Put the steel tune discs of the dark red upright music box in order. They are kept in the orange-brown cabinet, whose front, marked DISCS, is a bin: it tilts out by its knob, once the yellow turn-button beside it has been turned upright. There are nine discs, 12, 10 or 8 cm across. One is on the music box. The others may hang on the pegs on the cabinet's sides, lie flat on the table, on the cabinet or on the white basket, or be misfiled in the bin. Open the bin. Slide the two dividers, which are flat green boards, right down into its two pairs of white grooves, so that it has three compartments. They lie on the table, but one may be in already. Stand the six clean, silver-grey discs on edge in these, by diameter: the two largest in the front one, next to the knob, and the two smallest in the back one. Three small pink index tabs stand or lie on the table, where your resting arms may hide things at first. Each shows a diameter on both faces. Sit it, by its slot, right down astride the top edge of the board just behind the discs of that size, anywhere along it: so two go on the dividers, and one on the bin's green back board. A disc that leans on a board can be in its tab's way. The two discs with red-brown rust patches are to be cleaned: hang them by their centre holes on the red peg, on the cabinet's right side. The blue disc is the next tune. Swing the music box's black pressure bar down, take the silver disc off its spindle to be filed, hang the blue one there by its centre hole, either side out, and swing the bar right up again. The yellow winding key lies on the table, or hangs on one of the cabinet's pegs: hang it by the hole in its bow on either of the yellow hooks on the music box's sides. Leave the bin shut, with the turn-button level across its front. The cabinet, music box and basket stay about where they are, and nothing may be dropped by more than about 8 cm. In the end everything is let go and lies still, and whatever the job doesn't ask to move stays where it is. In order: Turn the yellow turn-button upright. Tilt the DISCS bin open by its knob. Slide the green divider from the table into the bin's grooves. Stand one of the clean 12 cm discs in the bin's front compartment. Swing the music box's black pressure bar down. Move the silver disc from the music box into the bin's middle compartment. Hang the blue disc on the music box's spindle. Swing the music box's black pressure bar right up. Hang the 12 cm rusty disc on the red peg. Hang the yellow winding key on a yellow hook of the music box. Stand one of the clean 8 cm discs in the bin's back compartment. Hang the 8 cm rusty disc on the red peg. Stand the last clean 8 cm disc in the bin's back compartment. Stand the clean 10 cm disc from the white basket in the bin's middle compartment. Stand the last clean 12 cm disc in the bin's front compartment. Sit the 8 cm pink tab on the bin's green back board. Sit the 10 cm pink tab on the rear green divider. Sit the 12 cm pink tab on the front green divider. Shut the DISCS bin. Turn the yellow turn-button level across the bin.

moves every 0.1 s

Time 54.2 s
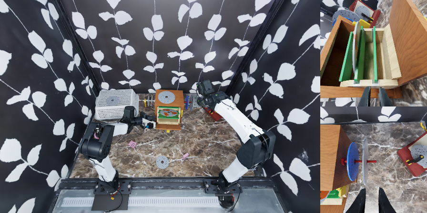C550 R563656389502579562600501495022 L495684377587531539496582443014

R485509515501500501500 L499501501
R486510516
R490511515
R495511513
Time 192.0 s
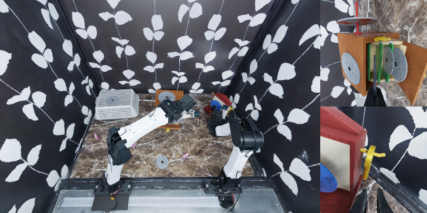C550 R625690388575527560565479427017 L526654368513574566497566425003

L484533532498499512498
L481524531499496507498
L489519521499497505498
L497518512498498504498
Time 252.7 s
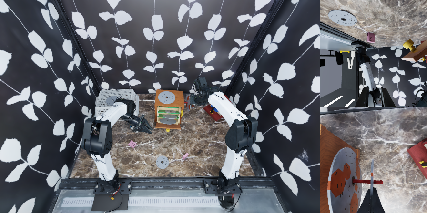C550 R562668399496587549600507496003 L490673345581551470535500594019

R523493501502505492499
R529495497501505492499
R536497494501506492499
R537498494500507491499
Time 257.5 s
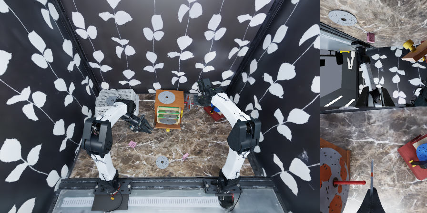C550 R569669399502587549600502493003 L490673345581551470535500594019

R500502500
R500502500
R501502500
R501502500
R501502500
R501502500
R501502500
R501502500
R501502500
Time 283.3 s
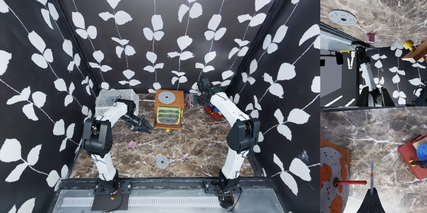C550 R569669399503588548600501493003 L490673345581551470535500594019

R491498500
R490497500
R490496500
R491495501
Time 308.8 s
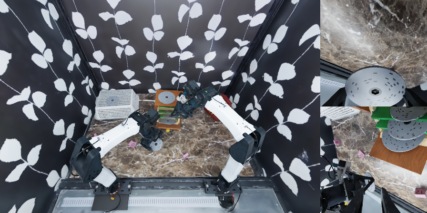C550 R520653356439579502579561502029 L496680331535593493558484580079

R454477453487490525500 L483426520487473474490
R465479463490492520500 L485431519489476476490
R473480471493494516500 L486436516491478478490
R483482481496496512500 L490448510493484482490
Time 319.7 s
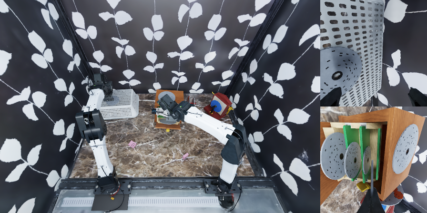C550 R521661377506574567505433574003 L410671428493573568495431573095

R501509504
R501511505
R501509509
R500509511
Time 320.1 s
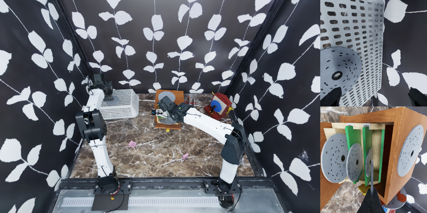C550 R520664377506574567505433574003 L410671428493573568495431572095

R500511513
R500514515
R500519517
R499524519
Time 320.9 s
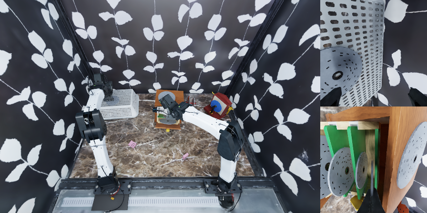C550 R521669386505573568507431572003 L410671427493573568494432573095

R499525514497498499499
R500523513497499499499
R499522510496499499499
R498520507496499499499
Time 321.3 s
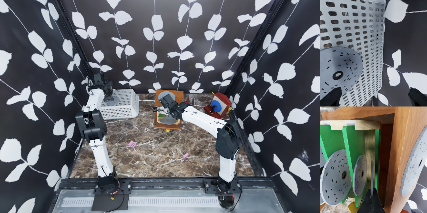C550 R522672389505573568507431572003 L410671427493573568494432573095

R498517505496499499499
R498514505497499499499
R499514505497499499499
R499514505497499499499
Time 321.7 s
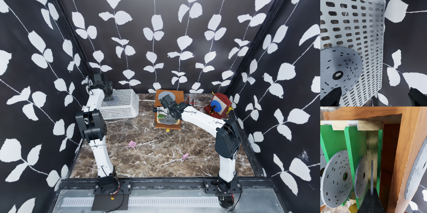C550 R522674389506574567506432573003 L410671427493573568494432573095

R499511504
R499505503
R498499502
R498497501
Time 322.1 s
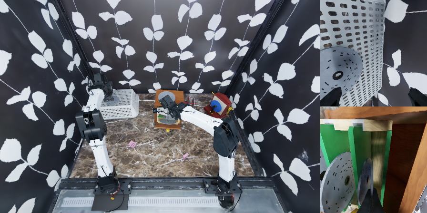C550 R522676390506575566505434575003 L410671427493573568494432573095

R499498501
hold
hold
hold
R501500499500500500514 L500500500500500500460
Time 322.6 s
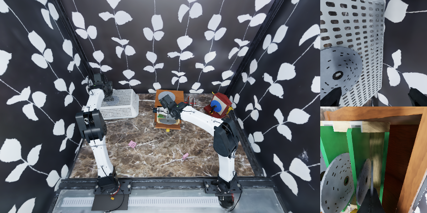C550 R521676390505575566505434575003 L410671427493573568494432573086

R501500499500500500510 L500501500500500500460
R501498495499500499507 L500500500500500500462
R501495491 L500500500500500500482
R502489485 L499504505500500500491
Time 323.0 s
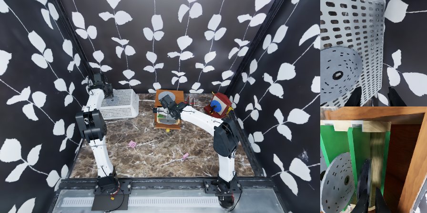C550 R522676390506575566505434575013 L410671427493573568494432573039

R503483480 L499508510
R502473475 L497516518
R500462469 L497522523
R499459470502501502500 L495524527
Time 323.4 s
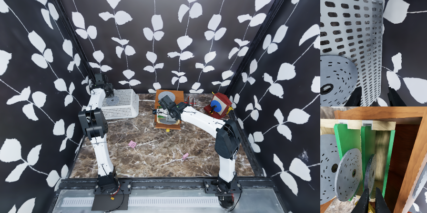C550 R521673384506576564503435576012 L409676434493573568495431572038

R500461474503501502500 L495522529501500500500
R504472483503502502500 L496519520
R506482488502503501500 L498517511
R506487492 L500515504
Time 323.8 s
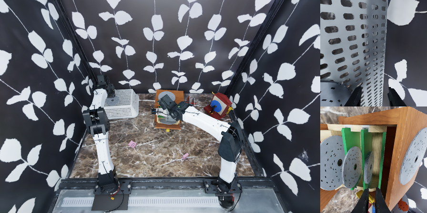C550 R520667381505576565504435575012 L408682439493573568494432573038

R505488492 L500512504
R504487493 L500512498
R504487493 L501512490
R503487494 L502509484
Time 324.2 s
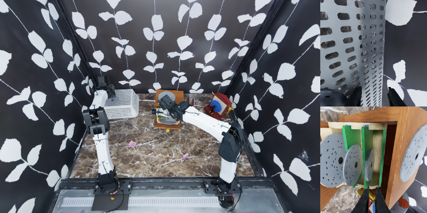C550 R521666380506575566505434575012 L408683440493570571495428570038

R502490496 L503510477
R501496498 L503510474496500499500
L504510473495500499500
R500503500 L504510472495500499500
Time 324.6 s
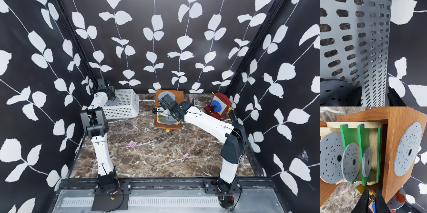C550 R521663379505574567507433574012 L409683436492569572495427568038

R500503500 L503510472495500499500
R499503500 L503512470494500499500
R499503500 L502513469493499499500
R499503500 L501510471493499499500
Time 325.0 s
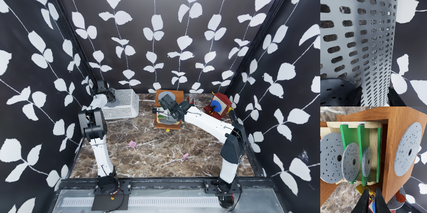C550 R521663379505574567507433574012 L410683431492569572496427568038

R500503501 L500508474492499499500
R500503501 L500505479493500499500
R499502500 L500502482493500499500
R500503500 L500499484494500499500
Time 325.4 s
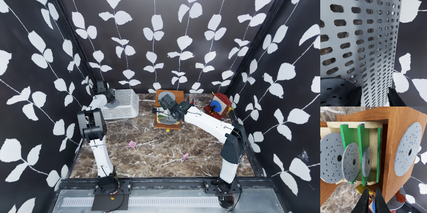C550 R521663379505574567507433574012 L410683429493570571496428570038

R500503501 L499497485494499499500
R499502500 L499494486495499499500
R499502500 L499492487495499499500
R500502500 L499484489497500499500
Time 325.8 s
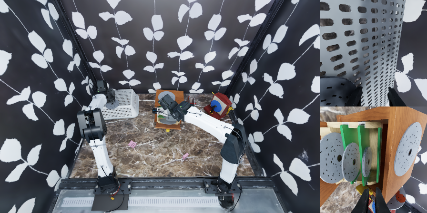C550 R521663379505574567507433574012 L410683428493573569495431572038

R500502501 L499477491
R500502500 L499463491505501500500
R500502500 L499452490510503501500
R500502500 L500450473516505501500
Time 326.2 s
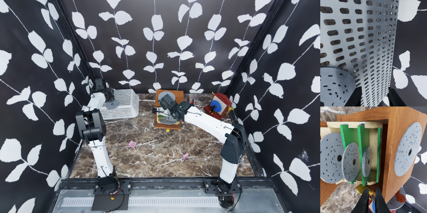C550 R521663379505574567507433574012 L411678425495572569496430572038

R500502500 L500451458520507500500
R500502500 L500451444527509501500
R500502500 L498446443534511501500
R500502500 L497455445539512503500
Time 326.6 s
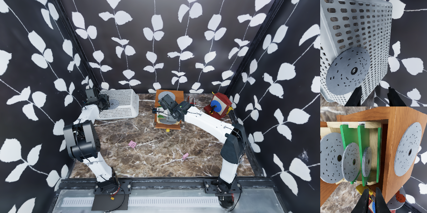C550 R521663379505574567507433574012 L410670405500559581497419559038

R500502500 L497464449542513504500
R500502500 L499482462540513505500
R500502500 L501493473538513505500
R500502500 L504501486533512505500
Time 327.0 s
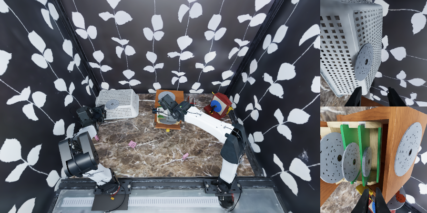C550 R521663379506574567506433574012 L407674390507534594500406534038

L504509492529511504500
L504513495522509503500
L503512495518507502500
L503495496515505502500
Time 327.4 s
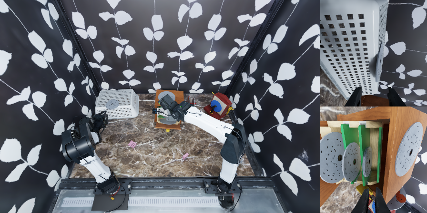C550 R521664379506574567506433574012 L407686389513521597500402521038

L503484497513503503500
L504480496510502503500
L504486495507502502500
L504491495504501501500
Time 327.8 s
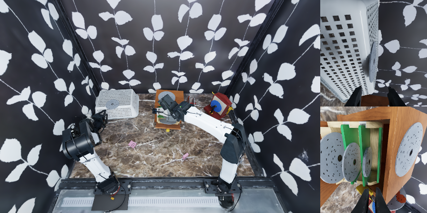C550 R521664379506574567506433574012 L407683390515514598503401514038

L504494494503501500500
L502495495
L501494497
L500493499
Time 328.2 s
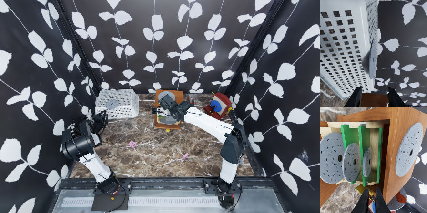C550 R521664379505574567506433574012 L408683389515513598502401513038

L500494500
L500496500
hold
hold
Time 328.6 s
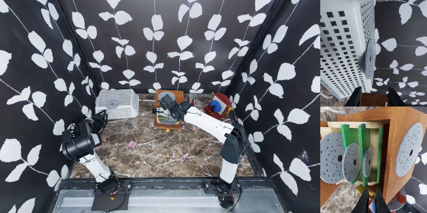C550 R521664379505574567506433574012 L408681389515511598503401511038

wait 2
L500502504501499500491
L500502508503499501491
L502509514503499500495
L504518519
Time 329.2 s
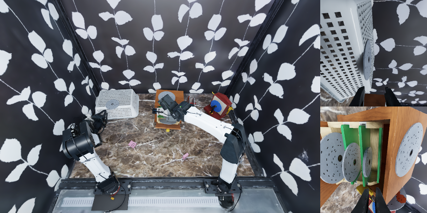C550 R521664379505574567506433574012 L408682390515509598503400509030

L506520521
L505514520502500500500
L500506515
L498503511
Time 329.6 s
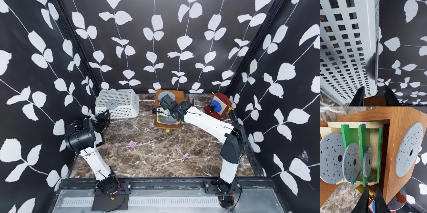C550 R521664379505574567506433574012 L410686393516509598502400509030

L498501508
L499502507
L499503507
L499504506
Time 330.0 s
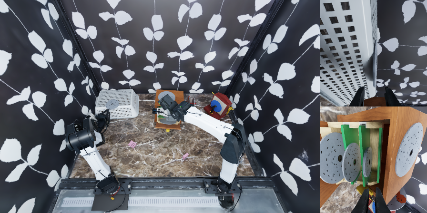C550 R521664379505574567506433574012 L409686394516508598503400508030

L500504505
L500504503
L500502501
hold
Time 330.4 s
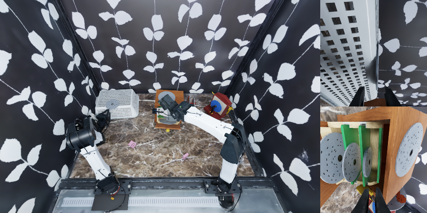C550 R521664379505574567506433574012 L409687395516508598503400508030

hold
hold
L500498505502500499500
L501497510503499499500
L502497514504499499500
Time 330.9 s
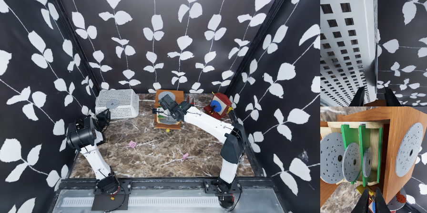C550 R521664379505574567506433574012 L409687397515506599502400506030

L503497514504500499500
L502498513504500499500
L502499513504500499500
L502500509
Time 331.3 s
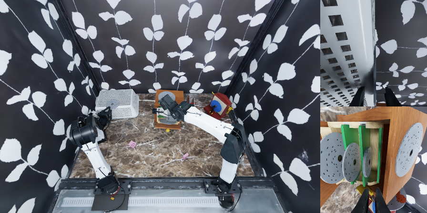C550 R521664379505574567506433574012 L410687402516503599501400502030

L502499504
hold
hold
hold
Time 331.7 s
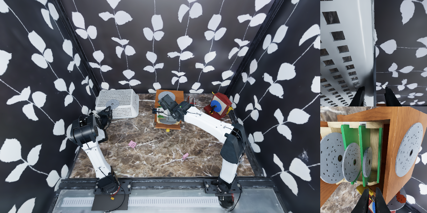C550 R521664379505574567506433574012 L411687402516502599501400501030

hold
hold
R510501494496503505500 L500500500500500500470
R520502488492507509500 L500500500500500500470
R538498481488512515500 L500500500500500500489
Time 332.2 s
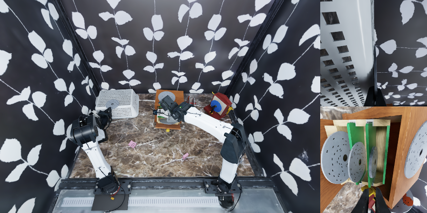C550 R524668377505578562509438578012 L411686402516501599501400501003

R555486477487517520500
R564477474488520523500 L500501500
R563475471488520524500 L500502500499500500500
R560482470487519523500 L501498499
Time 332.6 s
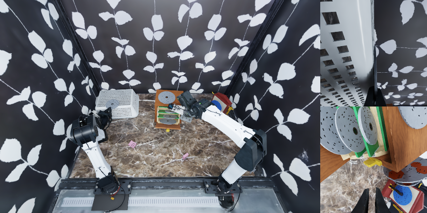C550 R545663373502585552537451579012 L411686402515501599501400501003

R558488470485518522500 L502494499499501500498
R554491472486517520500 L501487490500501503498
R548490474488515518500 L500480481500502506498
R535491477492512515500 L511476471502505516498
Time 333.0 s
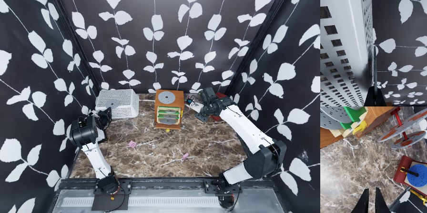C550 R565661368496591542560469573012 L411684400516502599503400501003

R525491480494509512500 L523476467503508526498
R511493484496504508500 L539484469504512535498
R503494487497502506500 L551491472504515541498
R498494489499500504500 L559496475503517544498
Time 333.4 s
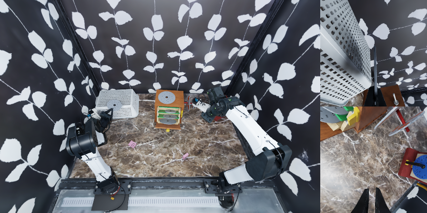C550 R569661366493592538566476571012 L422676391525503597533406495003

R499493491500500503500 L562498475503519546498
R500493492 L558498474503519546498
R500493492 L554500474503519547498
R500493493 L552503472502519547498
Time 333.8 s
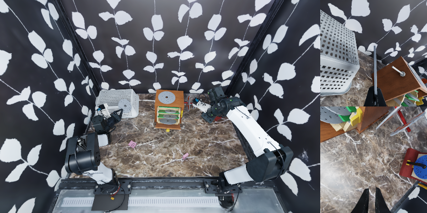C550 R569660365491592538566476571012 L441670385540510591568430478003

R501496496 L550506472501518547498
R501499498 L546505473501518547498
L542501475502518547498
L536495478504517547498
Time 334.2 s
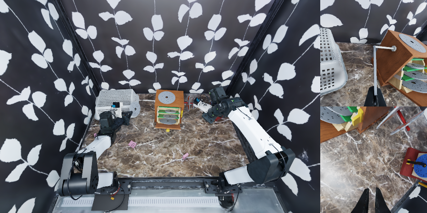C550 R569659364490592538566477571012 L459666378550525583585467459003

L533494478504517546498
L531497479503516546498
L531500479503515546498
L533501480504515547498
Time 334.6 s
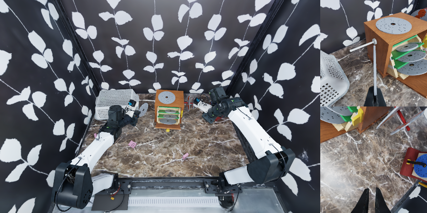C550 R569659364490592538566477571012 L473661373552540576581506441003

L534501480505515548498
L536501484506515548498
L538505487506515548498
L538512490505514548498
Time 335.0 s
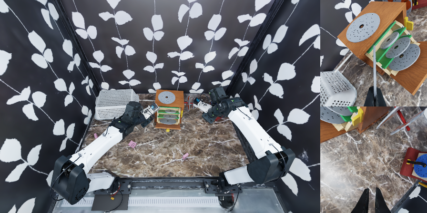C550 R569659364490592538566477571012 L492659368546555570556543429003

L537515490506513548498
L538513492507513545498
L538510493508513542498
L532506496507511536498
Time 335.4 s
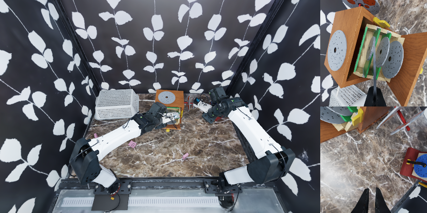C550 R569659364490592538566477571012 L511662365534566566520564426003

L527504497506510532498
L516503498505507524498
L510502498503505519498
L500502498502502513498
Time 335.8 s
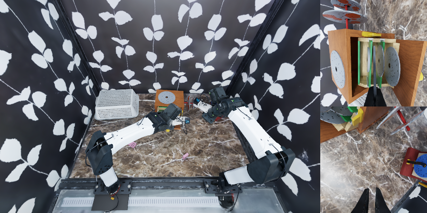C550 R569659364490592538566477571012 L520663365526569567499570429003

L495501499501500509498
L492501499500499506498
L493500499499499504498
L495500498499500504498
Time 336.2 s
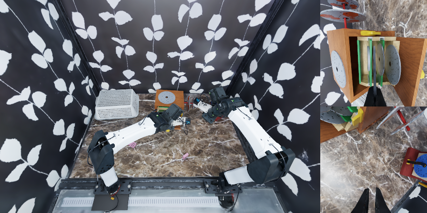C550 R569659364490592538566477571012 L519664365524569568497571429003

L496500498499500503498
L496500499
L497501499
hold
